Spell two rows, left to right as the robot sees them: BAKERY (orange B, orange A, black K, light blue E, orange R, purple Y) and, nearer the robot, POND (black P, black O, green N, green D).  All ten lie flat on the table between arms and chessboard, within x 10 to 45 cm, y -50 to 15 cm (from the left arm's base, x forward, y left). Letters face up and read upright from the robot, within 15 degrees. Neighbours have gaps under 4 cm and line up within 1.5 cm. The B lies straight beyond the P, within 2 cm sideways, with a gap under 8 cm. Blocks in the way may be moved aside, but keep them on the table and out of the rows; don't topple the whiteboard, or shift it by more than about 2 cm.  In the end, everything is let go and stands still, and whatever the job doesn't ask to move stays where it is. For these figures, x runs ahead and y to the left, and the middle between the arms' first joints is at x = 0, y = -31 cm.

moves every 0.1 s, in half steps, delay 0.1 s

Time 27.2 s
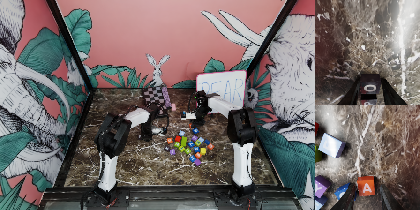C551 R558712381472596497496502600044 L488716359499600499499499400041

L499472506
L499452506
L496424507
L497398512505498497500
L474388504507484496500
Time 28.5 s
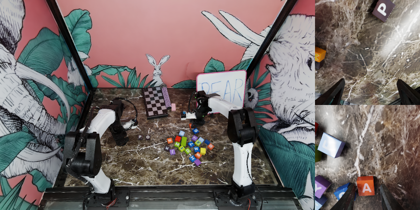C551 R559712382472596497496502600044 L443699347500600500564500423092

L351484470515414491500
L376478478515428491500
L399474482514442493500
L441472496514464495500
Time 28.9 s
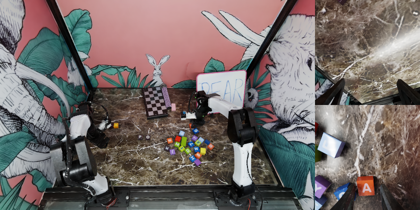C551 R559712382472596497496502600044 L421699341501600502589500454092

L469472507514478495500
L490472516513490497500
L498474516511494497500
L499476514511494498500
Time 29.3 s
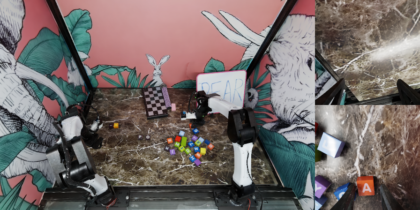C551 R559712382472596497496502600044 L415698340502600504593499463092

L499478514511494498500
L497478514511494498500
L497478514511494498500
L497478512508496500500
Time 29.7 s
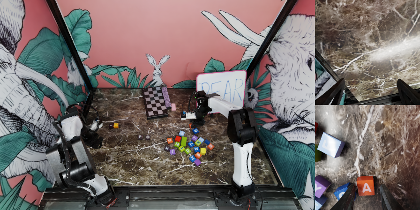C551 R559712382472596497496502600044 L415698340503600505593499464092

L500484508506498501500
L501490504
L502496500
hold
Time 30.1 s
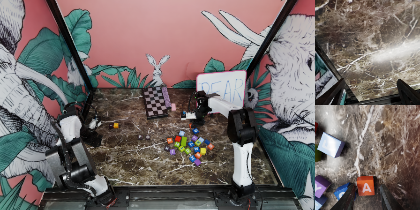C551 R559712382472596497496502600044 L415695341503600508594500466092

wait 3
R502500500
R502502500
R502506500
R502510500
R500516500
R500520502
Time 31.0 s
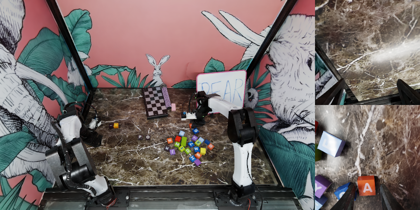C551 R559713381472596496496503600044 L415695341503600508594500466092

R499520506
R498518508
R498510508504500501477
R499508506502500500477
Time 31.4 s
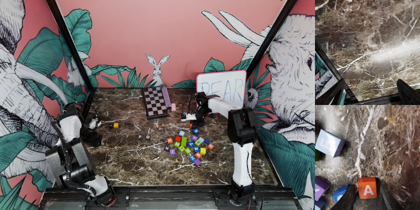C551 R559714381472596497496502600038 L415695341503600508594500466092

R499502504502500500485
R499498506502500500490
R499478506502500500490
R499460506502500500490
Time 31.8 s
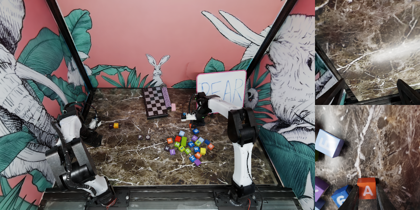C551 R559714381472596497496502600029 L415695341503600508594500466092

R499432506
R498410508
R493402504504502499490
R490402500502506499490
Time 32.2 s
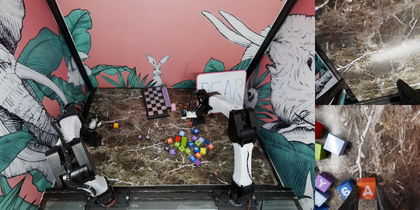C551 R559708382472596496496503600029 L415695341503600508594500466092

R459430490501528496490
R430458485497550495490
R380478479495578495490
R348488481497598495490
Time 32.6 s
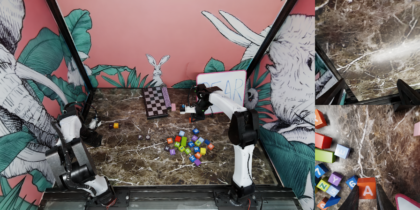C551 R554699381475597500509502600029 L415695341503600508594500466092

R334490488502618499490
R336488497506630501490
R339488510511638507490
R337498520514640510490
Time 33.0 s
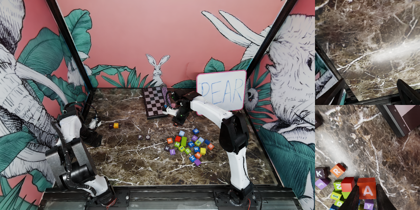C551 R528697374482598509553502585029 L415695341503600508594500466092

R342530515513638514490
R350552507510636517490
R378564501510622519490
R400564504514606520490
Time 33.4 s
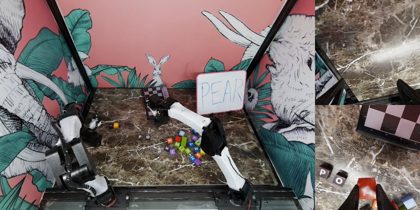C551 R497702373488596525593503535029 L415695341503600508594500466092

R442554509511578513490
R468542515510556509490
R486530515507536504490
R490524514508522502490
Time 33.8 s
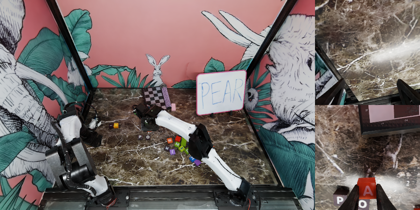C551 R491710373492595530599505509029 L415695341503600508594500466092

R493518513508514502490
R493514511508510502490
R491514510508508500490
R491508510508506502490
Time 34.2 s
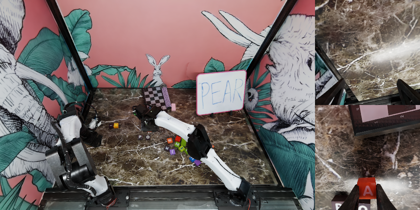C551 R491711373494595531600505503029 L415695341503600508594500466092

R489504512508504502490
R489506512508504502490
R489506510508504502490
R490506506506502501490
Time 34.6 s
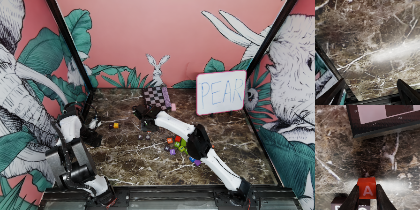C551 R491712374494594533600506501029 L415695341503600508594500466092

R491506502
R494506499
R497504497
hold
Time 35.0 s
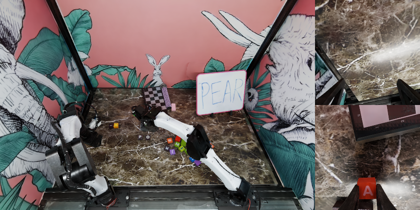C551 R490712375494594534600506501029 L415695341503600508594500466092

hold
R500494500
R500494500
hold
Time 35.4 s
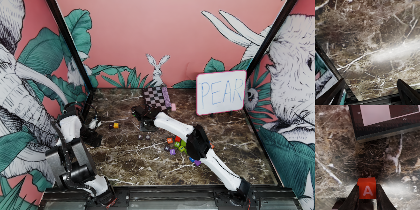C551 R490713374494594534600506501029 L415695341503600508594500466092

hold
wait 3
R501504496498504500490
R500508492498508500490
R498510493500508500490
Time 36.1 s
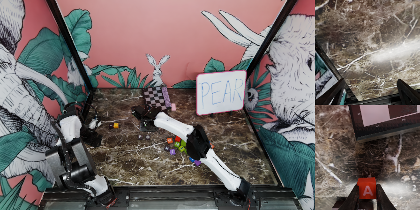C551 R490712374494594534600506500029 L415695341503600508594500466092

R499516494499506498490
R501520496
R503522497
R504516499499502498514
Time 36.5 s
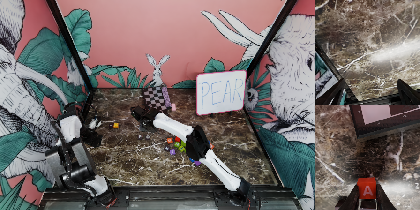C551 R489713374494594534600507498029 L415695341503600508594500466092

R504510499500502498511
R505508497500502498507
R507504496
R505482497
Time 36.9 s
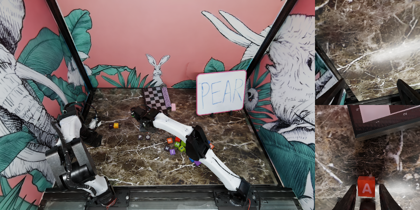C551 R489714374495594534600506497039 L415695341503600508594500466092

R502458499503500503500
R500426502510500511500
R500410500513500515500
R510396500512484509500
